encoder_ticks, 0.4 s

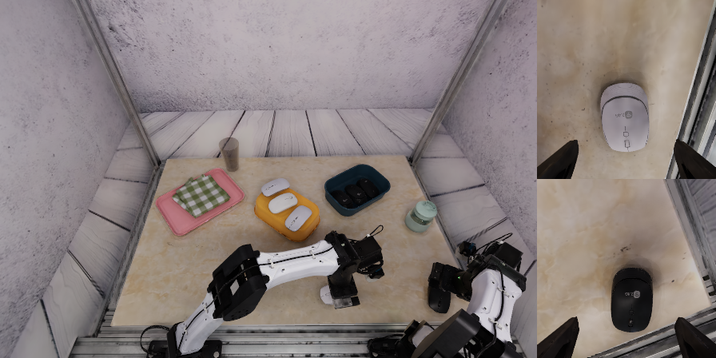R joints -48 61 40 -53 -9 -22, 155 -445 87, 29 -12 -95, -43 -90 -1, 85. L joints -69 126 107 -62 2 13, 158 -137 71, 2 -18 -98, -99 -12 0, 85. Camera -131 65 885, 66 1 -75, 0 -100 -1
1500,2738,2502,1440,1950,1794,85,1260,3476,3267,1346,2073,2196,85

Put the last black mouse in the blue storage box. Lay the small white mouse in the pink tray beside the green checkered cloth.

1468,2708,2467,1461,1951,1781,86,1260,3479,3276,1338,2075,2198,85
